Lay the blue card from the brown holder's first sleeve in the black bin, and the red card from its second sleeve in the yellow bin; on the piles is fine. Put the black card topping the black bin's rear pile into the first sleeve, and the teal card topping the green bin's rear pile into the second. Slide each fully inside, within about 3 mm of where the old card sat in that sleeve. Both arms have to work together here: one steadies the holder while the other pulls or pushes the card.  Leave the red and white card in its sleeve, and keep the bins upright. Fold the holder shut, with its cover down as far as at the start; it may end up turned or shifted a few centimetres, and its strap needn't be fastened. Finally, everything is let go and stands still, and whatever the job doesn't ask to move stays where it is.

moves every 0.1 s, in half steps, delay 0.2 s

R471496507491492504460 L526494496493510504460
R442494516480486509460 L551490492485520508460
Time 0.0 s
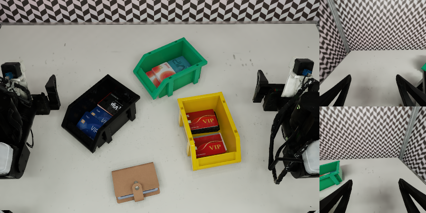C554 R568645376503506600600501497094 L415648377498511599600503502095

R434488518480484509460 L558484492486524510460
R427486520476484510467 L568486490482530512474
R425506514465484510476 L571500487477532514484
R434512510465486510492 L566506484477530514500
R433506504465488510500 L567504480477532514500
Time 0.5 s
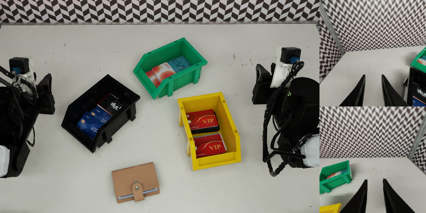C554 R556642379492514599600504507027 L422645375507517598599506491032

R427508497463488509500 L568504475475534516500
R429504495467488508500 L564502474479532513500
R429500486466488506500 L566498467481534513500
R431502480464490505500 L565502462479536513500
R435498477468490504500 L561502463481534513500
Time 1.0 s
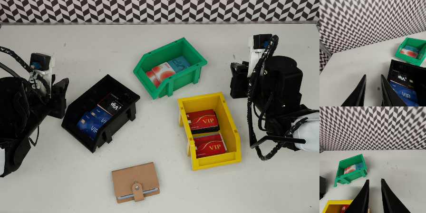C554 R541642380479533592598512518023 L434644371524530593595512472030

R434494473468490504500 L559498457482534512500
R432498467466490502500 L560502450482536512500
R435498468469492499500 L556502449484534510500
R435504460467492498500 L553500446486534510500
R439516451464492494500 L552502442486536510500
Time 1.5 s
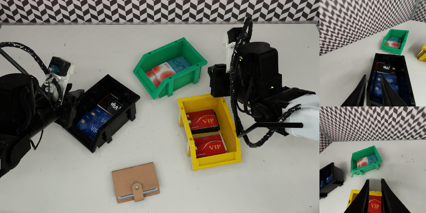C554 R525641376469549581595518526023 L445645363538543582587514452030

R444522448463492492500 L550500443486536510500
R447522443465492490500 L549500441488536509500
R450522438464494488500 L548502437488538509500
R452522438466494488500 L546502435488536509500
R455522433468494485500 L541504430487536507500
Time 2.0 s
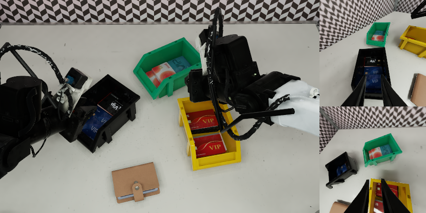C554 R511642367463564567593521531023 L454647352550553569575514435030

R460524429468494485500 L538506427487536507500
R462522427469494483500 L534508426489536507500
R469524423469496481500 L529512423487538507500
R474526420471496480500 L526516422487538505500
R480528416472496478500 L523520418487538505500
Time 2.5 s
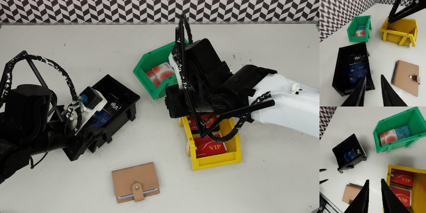C554 R499645354462578550591521536023 L460650340559561553559512420030

R489530414473496476500 L522524412487538505500
R493530413475496473500 L517532407485538506500
R498530414477496473500 L512540405481538507500
R504530415479496472500 L507542402481538507500
R510532413480496470500 L503542401481538507500
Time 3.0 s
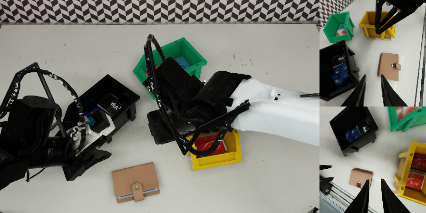C554 R493651337468589533590517540023 L464653326566566536541509409030

R514528421483496471500 L501538403483538506500
R515520443488500476500 L501528426484528504500
R518514455491500480500 L500518451488520503500
R518512463493502481500 L499510471492512500500
R516512463495500481500 L501506479494508499500
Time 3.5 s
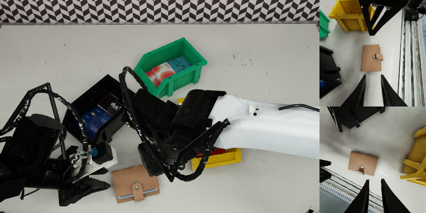C554 R492657321480596520589510544023 L465659312568571518523503403030

R514510466496500483500 L502504481496508499500
R516508473498500484500 L502504483496506499500
R516504480499500486500 L502504483496506499500
R516504482499500486500 L501504485496506499500
R514506482499500486500 L502504489
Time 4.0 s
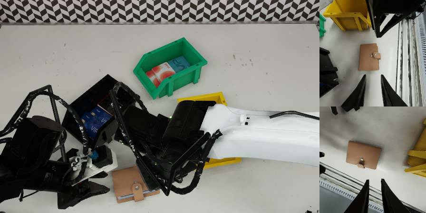C554 R492659314485598516589506546023 L465660310568572516521502402030

R514506482499500486500 L501502496
R514504482499500486500
R514500488502502489500
R511498493502502491500
R510498500502502491500
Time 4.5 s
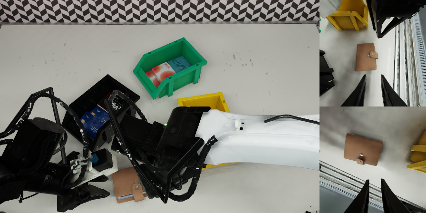C554 R493661311489598514588503547023 L465660308569572513518500402030

R511498502502502491500
R511496502502502491500
R511496502502502491500
R510496500502502493500
R508500498
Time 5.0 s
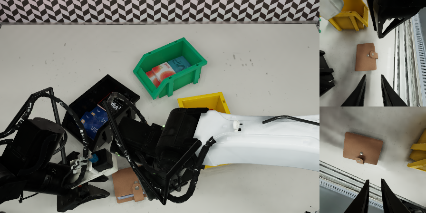C554 R493661310490599514588502547023 L465660308569572513518500402030

R506500499
hold
hold
hold
hold
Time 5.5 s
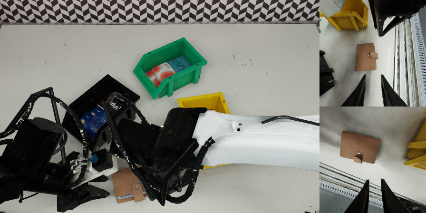C554 R495660310493599515589499546023 L465660308569572513518500402030

R497500497498506509500 L530508505501496494500
R498502492498514517500 L558516509503494487500
R499502486497520523500 L580520516504490481500
R499500480495526532500 L571512530506484482500
R492494477495530538500 L561494541510480481500
R486492475494534545500 L545486543512482483500
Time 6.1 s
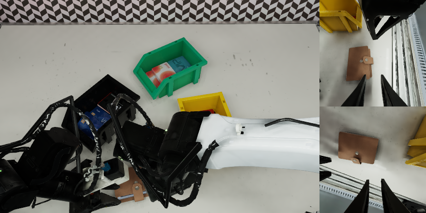C554 R496662310491598515592502540023 L472666305571570508514498401030

R484494475495536547500 L534490537511486485500
R482494476493538547500 L526506529508488490500
R480492478493538549500 L524518523504490493500
R478492478493538549500 L521516520505492495500
R480492478493538549500 L519510520505492495500
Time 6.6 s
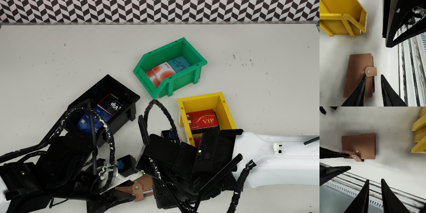C554 R497662305475595518596522520023 L478669309574566513519498402030

R479490482495540548500 L513502513505494495470
R480488486495540548500 L511494512505494495470
R481488490498542550500 L508492508505494497489
R484486492498542550500 L503502503504492501500
R484486494498542550500 L504500501504492499500
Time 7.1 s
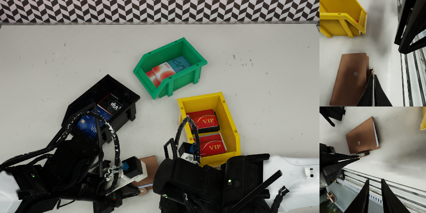C554 R496664300458588522590544499023 L481671310575564514519499402002

R484484494498544550500 L504500499502492500500
R485484496498544550500 L502498500501492498498
R486482495498546550500 L504498499501492498499
R487480499498546550500 L503498497501494498499
R489480498498546552500 L503498495
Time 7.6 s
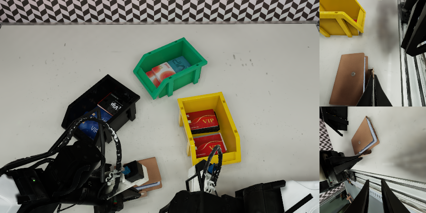C554 R496665295445577532575562479023 L481672308575565515519500402002

R491480506498536542500 L501498487500500498498
R495480512499526529500 L499498480500504500498
R494480516499516521500 L498498474500508500499
R497486511501510514500 L496500468500510500498
R498490509500506510500 L497502478500506500499
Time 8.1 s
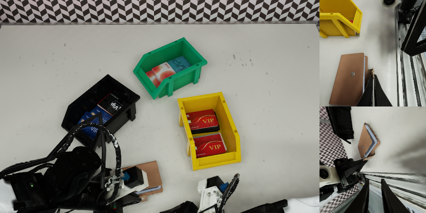C554 R495664293439566543557575465023 L481671305576564513517501401002

R499492506502504508500 L497504478499508502499
R501496504501502506500 L497502480499508502498
R503498503 L498502476499510502499
L497502480498508500499
L498502482498508500499
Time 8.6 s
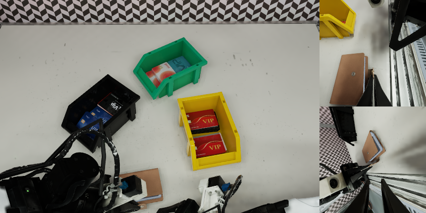C554 R494663294437563545552577463023 L481671301576564509512501401002

L498502482500508500499
L499502478500508502499
L498504476500508502499
L498504484
L497504495
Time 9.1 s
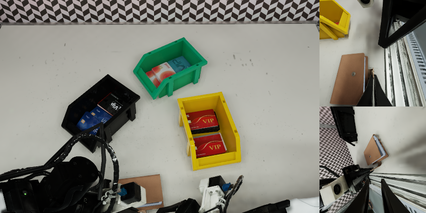C554 R494662295437563545551578463023 L481671297577564505506501400002

L498504500
hold
L498504500
hold
hold
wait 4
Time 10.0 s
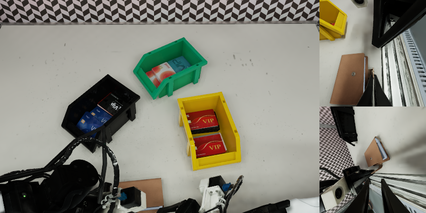C554 R494662295437563545551578463023 L481671295577564504505501400002

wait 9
R498514507
R497526515500504500500
R495522512
R490522511
R484516510499502506500
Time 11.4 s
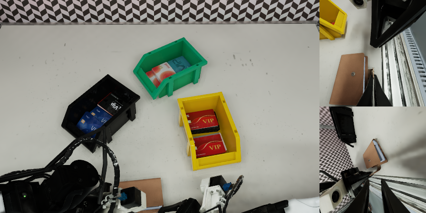C554 R495665296438564547552577464023 L481672296577564504505501400002

R484518510498502507500
R485512506
R484506504498500507500
R484506504
R487514505
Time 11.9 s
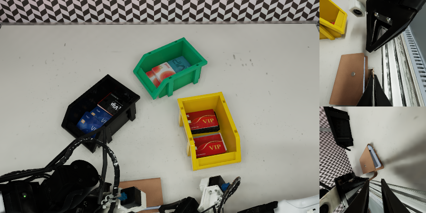C554 R495669298440564548551577463023 L481672296576564504505501400002

R489516507499500502500
R489514507
R488508503
R490504500
R489500497
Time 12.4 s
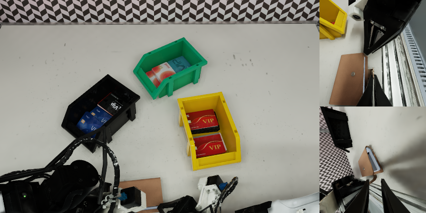C554 R495672300440563549551577462023 L481672296576564505505501400002

R491500496
R491502498
R493502498
R493502498
R496500499
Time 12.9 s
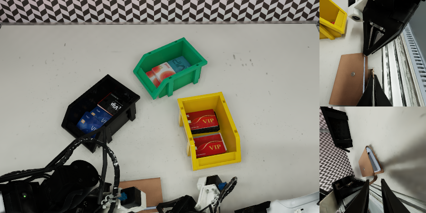C554 R494672300439563549550578462023 L481672296576564505505501400002

hold
hold
hold
hold
hold
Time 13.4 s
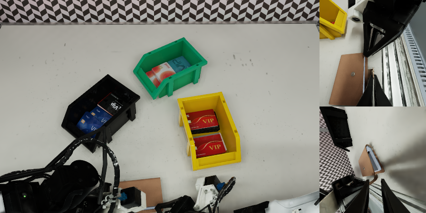C554 R493672300438563548550578462023 L481672296576564505505501400002

R498498509500502500508
R496496517500502500507
R492494525500500500505
R487490524
R483486523
R478480520
R476468520501498504500
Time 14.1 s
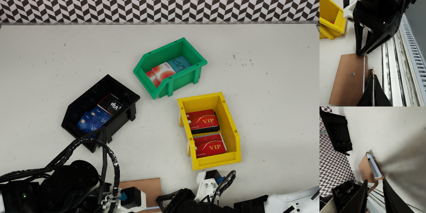C554 R494673304441564549550577461030 L481672296576564504505501400002

R478460520
R481450523499502504500
R488444528499506502500
R487442538495508497500
R486446545491510490500
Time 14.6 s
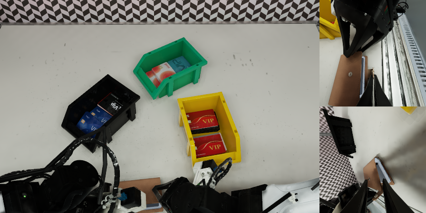C554 R492669309441564550549577460030 L481672296576564504505501400002

R487466548485510479500
R488484544478510468500
R495508540475510457500
R500518535472512451500
R505530536477512448500
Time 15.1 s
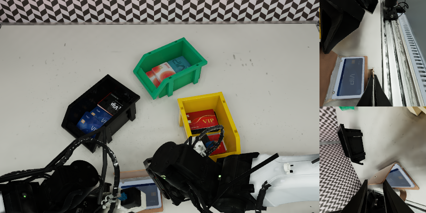C554 R487659321450570551550571450030 L481672296576564504505501400002

R507538537483512447500
R510544535489512445500
R510544533497512445500
R509538529505510452500
R510534522509508459500
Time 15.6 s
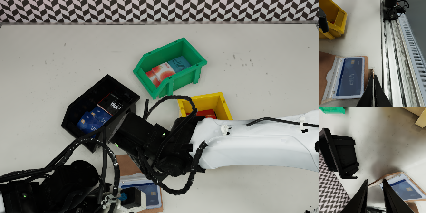C554 R482665330476586544563548439030 L481672296576564504505501400002

R513524513508506467500
R510518506508504475500
R504510501508504484500
R500508500509504487500
R500506500508504490500
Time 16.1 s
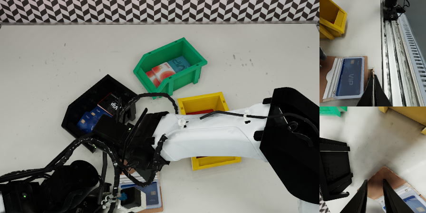C554 R481672335494588547569537438030 L481672296576564504505501400002

R500508502508504492500
R502508501507504494500
R502510501507504496500
R502508500505504497500
R504506499505504495500
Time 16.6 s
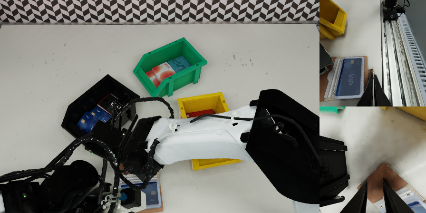C554 R481675335497588548571536439030 L481672296576564504505501400002

R508506498505504495500
R510504498504504493500
R510502498505504495500
R510502498504504493500
R509502496502502493500
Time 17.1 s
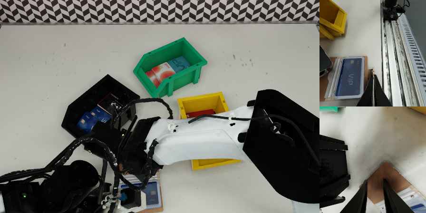C554 R480676335496587549570537439030 L481672295576564504505501400002

R509504496501502494500
R508502498
R506502499
R504502499
hold
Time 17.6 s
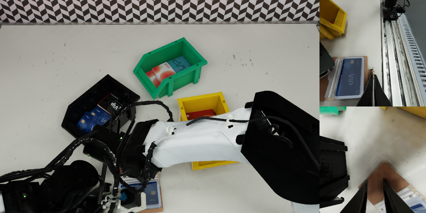C554 R481676335498586550570537439030 L481672295576564504505501400002

hold
hold
hold
hold
hold
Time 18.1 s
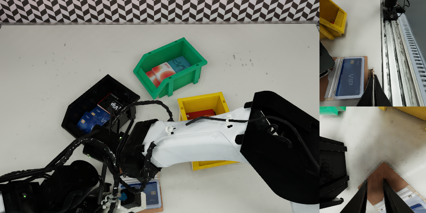C554 R481676335499586550570536439030 L481672295576564504505501400002

L500498500500500500525
L500498500500500500525
L500498500500500500517
hold
hold
hold
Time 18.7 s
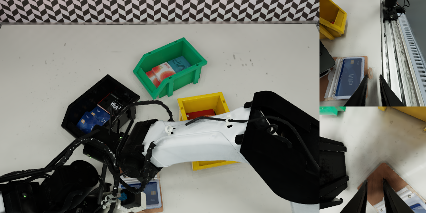C554 R481676335499586550570536439030 L481672295576564504505501400025

L485492499512500505500
L473486498526498512500
L466482502537496518474
L459490508541494525474
L465504527544488530491
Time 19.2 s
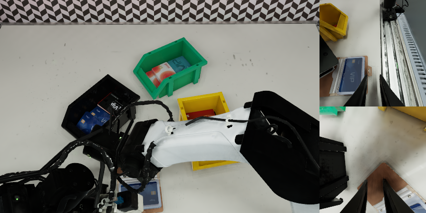C554 R481676335499586550570536439030 L479669294577564508504507400017

L471514540547486532500
L479516548549486531500
L486506553552486527500
L494494543539490515500
L499486539537490509500
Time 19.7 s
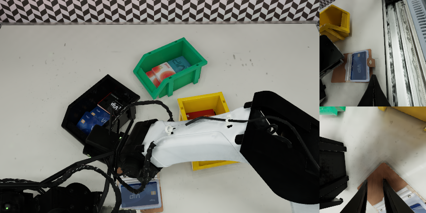C554 R481676335499586550570536439030 L474671296566571526502533406000

L503482538534492506500
L506484534534494506500
L508484533535494508500
L508484533535494508500
L508482533536494506500
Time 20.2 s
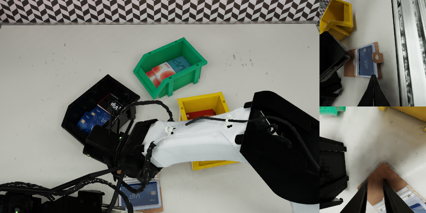C554 R481676335499586550570536439030 L472673301557571541499551414000

L511478528529492501500
L511478522520494497500
L510478516513494495500
L510480514509496494500
L509482510507496494500
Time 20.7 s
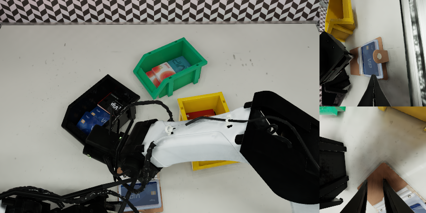C554 R481676335499586550570536439030 L472674304551569552495562422000

L510482508507496494500
L508486506505496495500
L507490504
L502496501
L500498500
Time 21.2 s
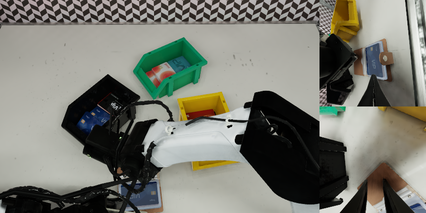C554 R481676335499587550570536439030 L473672305552566555498565424000

L500500500
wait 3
L501514496
L504528493
L502532493
L497532497
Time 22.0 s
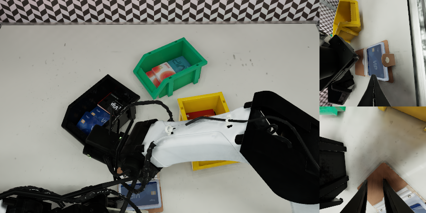C554 R481676335499587550570536439030 L474671305552565555499566425000

L490530500
L492524502
R500476500 L492522500
R500454500 L488520501
R501448496495490497470 L488516501
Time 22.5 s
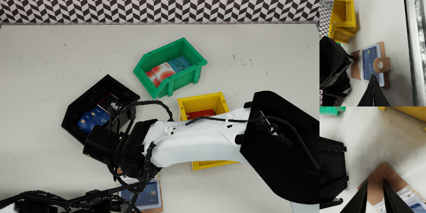C554 R481676335499587550570536439030 L475675305553565555499565424000

R497442497493482498470 L486516501
R498448490488470495489 L484516500
R495450489486460493500 L484518500
R495450489484456494500 L486516501
R493452487482452492500 L492508500
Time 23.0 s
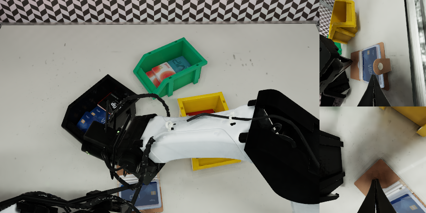C554 R482674332501591542577526442000 L475676305553564555499565424000

R492454485482450492500 L492508500
R492454485482450492500 L492508500
R496460483482450492500 L492508500
R498464484479450491500 L492508500
R500468482479450489500 L494508499
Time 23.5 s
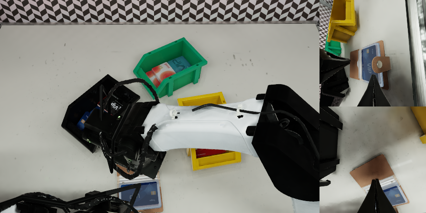C554 R482672329499596527592512462000 L475676305553564556500565424000

R500474484478448487500 L494508499
R501486469480450486500 L494508499
R504496458483452488500 L494508499
R504494466488464493500 L494508499
R499492469493472498500 L493508498
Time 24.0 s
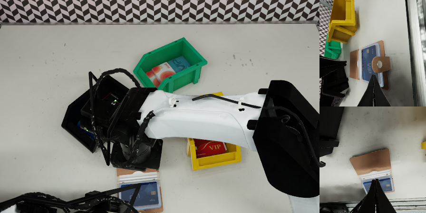C554 R481669325500599512599502488000 L475676305553564556500565424000

R494492468498478500500 L493508498
R492494469500480500500 L494506499
R495494472500484500500 L494506499
R499494478500486502500 L494506499
R501494479500488502500 L494506499
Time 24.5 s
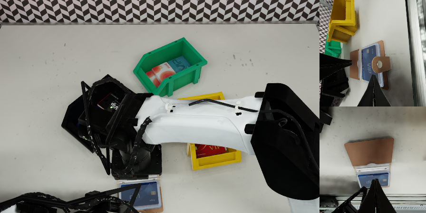C554 R481669319501600506600499502000 L475676305553564556500565424000

R499492480502488501500 L494506499
R493488481503488505500 L494506499
R493484487503490505500 L496504499
R495484495503492505500 L496504499
R492480500506494507500 L496504499
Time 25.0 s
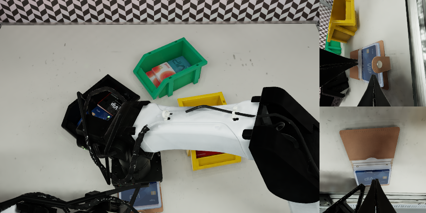C554 R482671315503600504600497507000 L475676305553564556500565424000

R492480502506496507500 L496506499
R492480502506496507500 L496506499
R492480502506496507500 L496506499
R492480502506496507500 L496504499
R494482501506498507500 L496504499
R497486503505498505500 L496504499
